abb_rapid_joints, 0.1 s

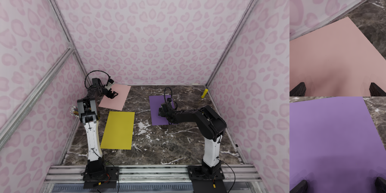R joints 30 115 58 9 25 26, 437 -131 15, 72 -6 -69, -9 -100 -1, 88. L joints 11 145 119 -28 39 40, 618 325 50, 57 -52 -63, -67 -75 1, 87. Camera -114 64 847, 65 -2 -76, -1 -100 1
T_ROB_R: MoveAbsJ [29.9,115.1,57.7,8.8,25.4,26.4], vmax, fine, tool0;
T_ROB_R: g_MoveTo 88.1;
T_ROB_L: MoveAbsJ [11.4,145.2,119.0,-27.5,39.1,40.4], vmax, fine, tool0;
T_ROB_L: g_MoveTo 87.5;

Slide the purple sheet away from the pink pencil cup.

T_ROB_R: MoveAbsJ [27.8,111.2,49.0,3.8,22.3,27.0], vmax, fine, tool0;
T_ROB_R: g_MoveTo 88.2;
T_ROB_L: g_MoveTo 88.6;
